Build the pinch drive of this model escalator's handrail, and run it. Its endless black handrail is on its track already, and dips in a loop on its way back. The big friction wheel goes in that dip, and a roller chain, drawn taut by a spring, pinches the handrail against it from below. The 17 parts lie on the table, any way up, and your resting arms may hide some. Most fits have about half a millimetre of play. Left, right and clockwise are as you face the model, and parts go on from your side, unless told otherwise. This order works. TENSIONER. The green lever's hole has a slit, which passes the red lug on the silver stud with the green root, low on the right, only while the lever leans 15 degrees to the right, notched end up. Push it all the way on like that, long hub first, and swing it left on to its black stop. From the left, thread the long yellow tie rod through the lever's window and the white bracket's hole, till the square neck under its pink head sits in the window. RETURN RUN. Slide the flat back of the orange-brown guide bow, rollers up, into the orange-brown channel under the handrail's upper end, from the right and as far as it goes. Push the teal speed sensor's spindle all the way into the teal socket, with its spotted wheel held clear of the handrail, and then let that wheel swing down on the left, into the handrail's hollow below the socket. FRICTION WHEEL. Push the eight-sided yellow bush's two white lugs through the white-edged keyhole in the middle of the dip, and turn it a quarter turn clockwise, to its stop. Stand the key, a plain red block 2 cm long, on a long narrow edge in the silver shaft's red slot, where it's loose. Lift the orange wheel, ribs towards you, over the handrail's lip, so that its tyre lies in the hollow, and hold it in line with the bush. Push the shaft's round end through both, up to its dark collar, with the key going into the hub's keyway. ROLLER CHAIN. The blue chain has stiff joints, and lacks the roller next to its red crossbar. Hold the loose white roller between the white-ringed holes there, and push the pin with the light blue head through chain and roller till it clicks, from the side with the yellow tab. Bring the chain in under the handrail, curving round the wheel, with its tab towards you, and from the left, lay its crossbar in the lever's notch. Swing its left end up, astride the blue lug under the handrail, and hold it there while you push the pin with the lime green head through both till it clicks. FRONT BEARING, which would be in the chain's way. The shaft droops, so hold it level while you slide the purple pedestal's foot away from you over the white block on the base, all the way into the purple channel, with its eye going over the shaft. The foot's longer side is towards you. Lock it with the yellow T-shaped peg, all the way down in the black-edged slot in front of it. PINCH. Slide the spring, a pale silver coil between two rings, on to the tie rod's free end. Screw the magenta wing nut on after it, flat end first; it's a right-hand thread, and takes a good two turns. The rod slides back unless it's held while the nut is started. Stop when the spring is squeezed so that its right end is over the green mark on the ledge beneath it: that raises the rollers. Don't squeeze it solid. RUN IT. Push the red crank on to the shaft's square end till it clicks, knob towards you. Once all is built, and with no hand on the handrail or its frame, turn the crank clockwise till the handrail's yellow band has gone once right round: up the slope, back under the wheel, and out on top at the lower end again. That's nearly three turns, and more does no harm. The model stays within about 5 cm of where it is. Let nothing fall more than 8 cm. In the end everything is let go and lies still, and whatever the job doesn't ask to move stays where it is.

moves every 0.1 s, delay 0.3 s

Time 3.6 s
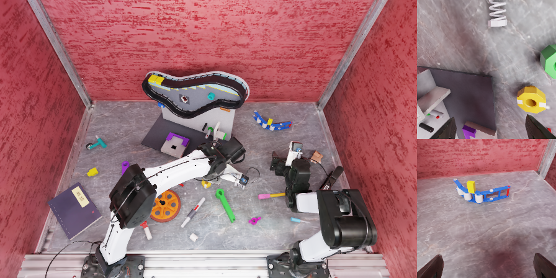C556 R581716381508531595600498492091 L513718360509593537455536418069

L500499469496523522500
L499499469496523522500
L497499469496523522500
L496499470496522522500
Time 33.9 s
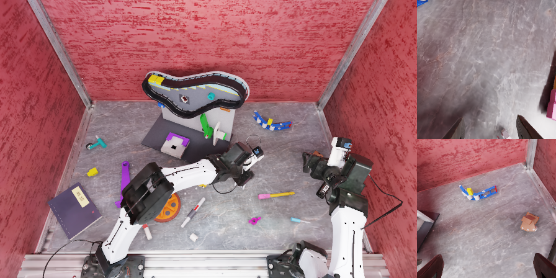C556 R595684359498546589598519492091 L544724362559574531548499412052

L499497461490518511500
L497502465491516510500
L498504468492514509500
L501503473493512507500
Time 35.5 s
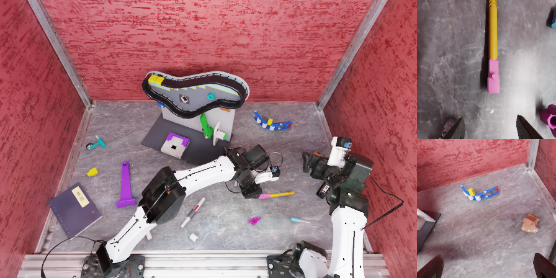C556 R595684359497545589598519493091 L549727344546589497517488402052

L506496495
L505496497
L503497499
hold
hold
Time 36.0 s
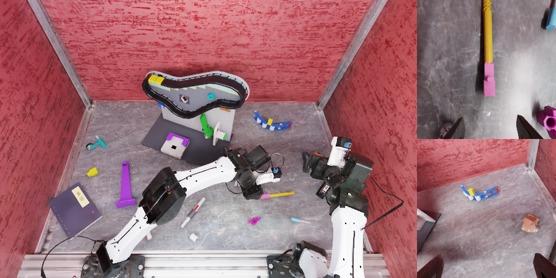C556 R595684359497545589598519493091 L550726343547588496514488402052

hold
L500503500501499501500
L502505500502499501500
L504509500504499502500
L505512500506499502500
L506516502508499503500
L507518504509499503500
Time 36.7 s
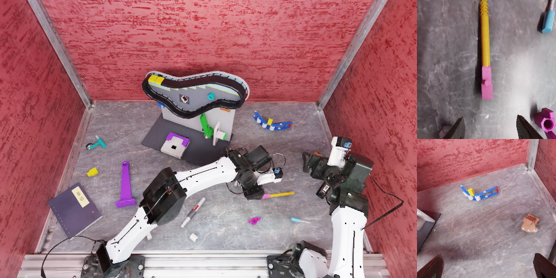C556 R595684359498546589598519493091 L551726342548588496513488402052

L506521505508498503500
L504520506506498503500
L503516506505498502500
L501510506504498501500
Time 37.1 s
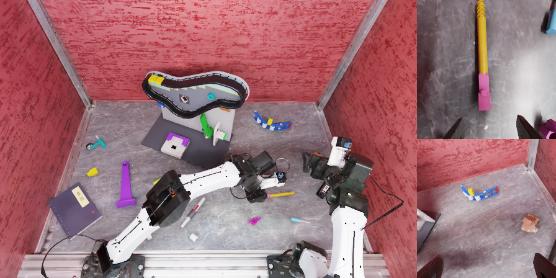C556 R595684359498546589598519493091 L554730341546589500512494401052

L502507506503498500500
L502508505503498500500
L503511504
L502513503
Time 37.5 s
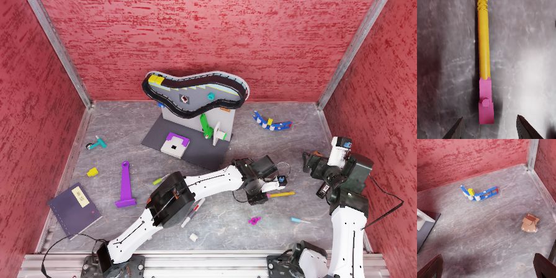C556 R595684359498546589598519493091 L555734342545589503513497401052

L502511503
L501505503
L501501504
L501499504
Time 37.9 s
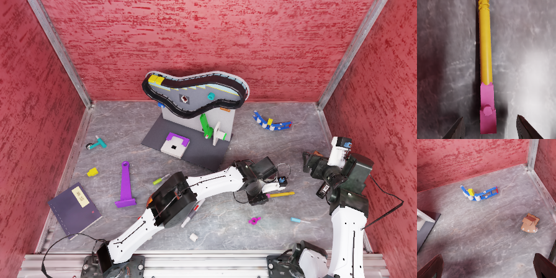C556 R595684359498545589598519493091 L556737342545589503513497401052

L501499504
L501499504
L501499503
L500499502
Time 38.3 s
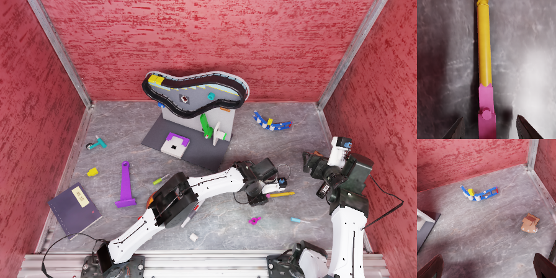C556 R595684359498545589598519493091 L556738342545589503512497401052

hold
hold
L500500500500500500460
L500500500499500500460
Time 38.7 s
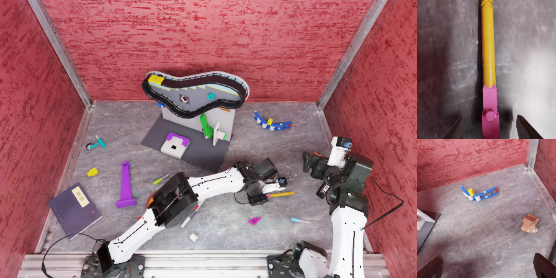C556 R595684359498545589598519493091 L556738343545589505513499401052

L500500499499500500467
L500500499500500500485
L500500500500500500487
L500500500500501500487
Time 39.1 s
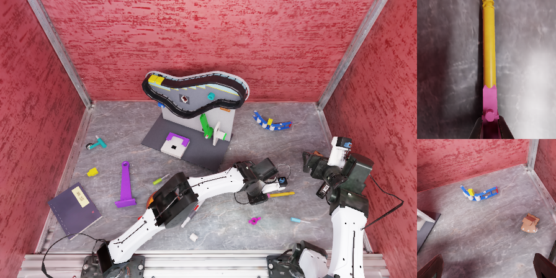C556 R595684359498545589598519493091 L556738343545589506514499401015

L499500500500501500487
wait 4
L501485500
L502469501
L501449498
L498439494
L489444475499501501490
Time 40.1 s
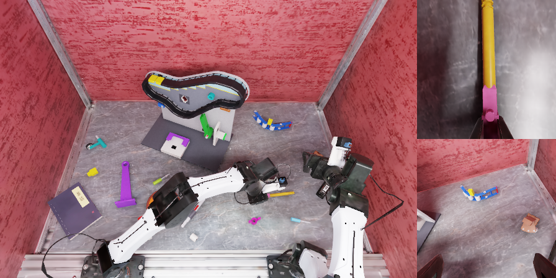C556 R595684359498545589598519493091 L557736343545589506514499401014

L485446458499501500490
L481453465502502495490
L482455483505501489490
L485466517507501484490
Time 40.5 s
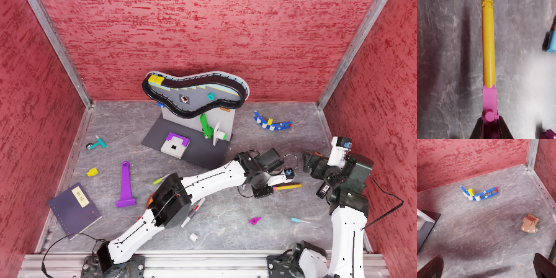C556 R595684359498545589598519493091 L558722342546588506513500401014

L491476541509501481490
L494483552510502480490
L493485552512503481490
L494480546513505481490
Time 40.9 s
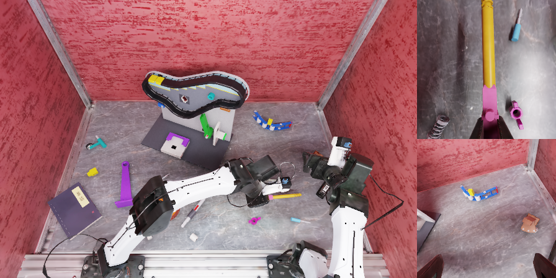C556 R595684359498545589598519493091 L551714334551586505509501400014

L495474543515506480490
L492470543516507480490
L488471544517506481490
L486472544518506482490
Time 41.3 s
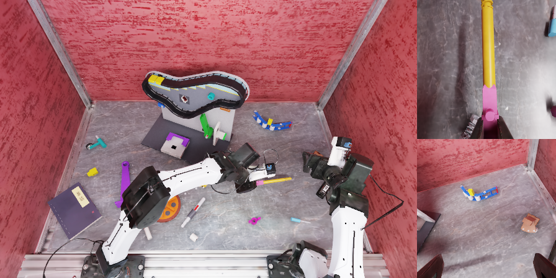C556 R595684359498545589598519493091 L546718349560579511510506401014

L484473542519506483490
L482472540519506484490
L480471538520506485490
L477469536521506485490
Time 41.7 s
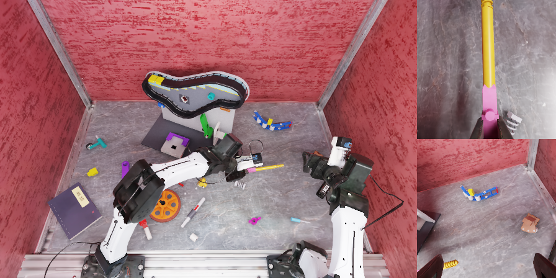C556 R595684359498545589598519493091 L539719362569570517508516402014

L475469535522505486490
L474469534523505487490
L472468532524505488490
L470468530525505489490
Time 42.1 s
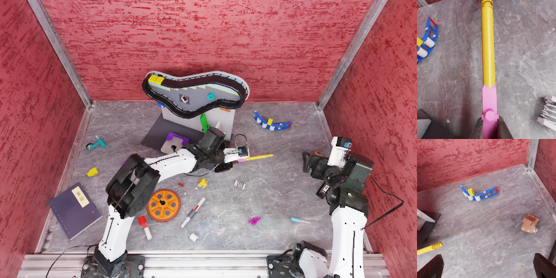C556 R595684359498545589598519493091 L531720374576561524507529404014

L468468527525505489490
L467467525526504490490
L465467523527504491490
L467467520526504492490
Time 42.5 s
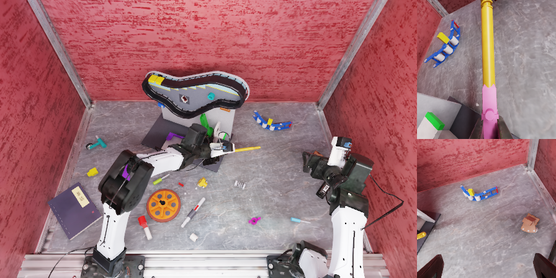C556 R595684359498545589598519493091 L520720384580551532508543410014

L466466519527504493490
L464467517528503494490
L467469513526503495490
L464469512527503497490
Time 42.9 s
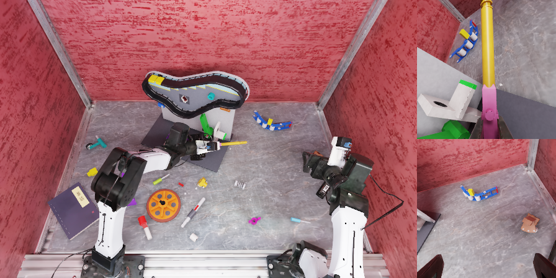C556 R595684359498545589598519493091 L508719391582541539509558419014

L463468511528503498490
L467471508525502498490
L464472507526502499490
L463473505527502500490
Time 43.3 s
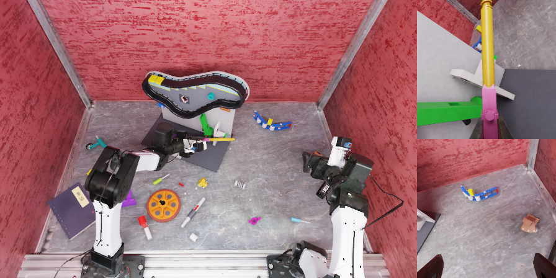C556 R595684359498545589598519493091 L496718396583532546510573432014

L468476504524502500490
L465479504525501502490
L464481503526501503490
L470487501521501503490
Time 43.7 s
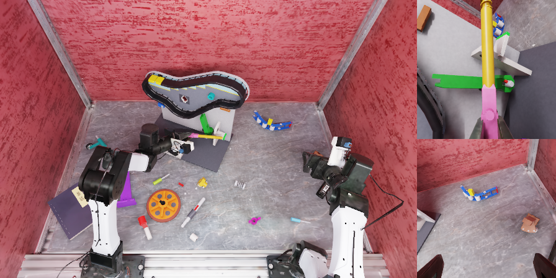C556 R595684359498545589598519493091 L484715399583522552510585448014

L467492505521500504490
L466496508522500505490
L473499506518500504490
L475500517516499504490
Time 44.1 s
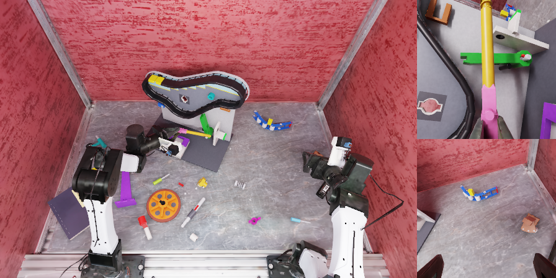C556 R595684359498545589598519493091 L473711402581513557508594468014

L481499526516500504490
L482498531515500504490
L482503532513499504490
L483505530511499503490
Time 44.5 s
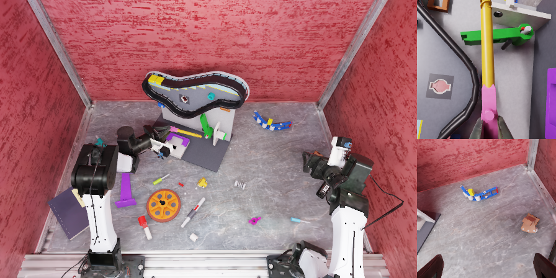C556 R595684359498545589598519493091 L464713406580508559504598482014

L487505527509499502490
L496503522506500502490
L502500517504500501490
L506498514
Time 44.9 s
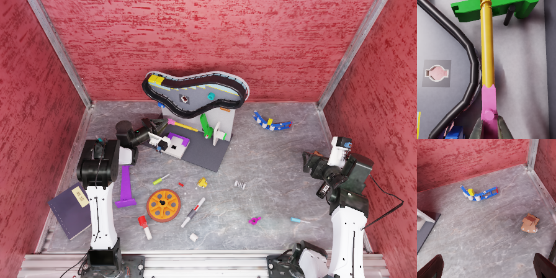C556 R595684359498545589598519493091 L460714416580504560500600493014

L506501512
L505505509
L507506508
L506505508
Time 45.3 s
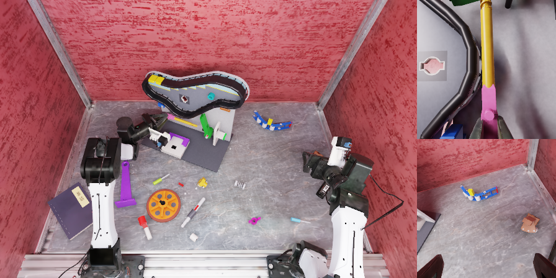C556 R595684359498545589598519493091 L459714423580501560499600501014

L505504509
L505503510
L504504509
L503504507
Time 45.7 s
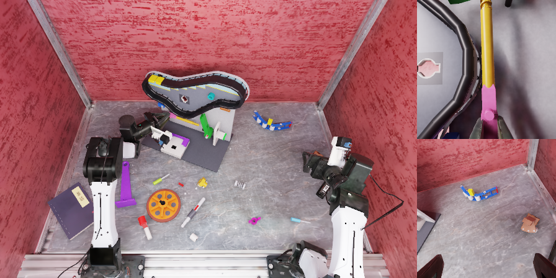C556 R595684359498545589598519493091 L461714425580501559498600501014

L501505504
L500505503
L500504503
L500504503
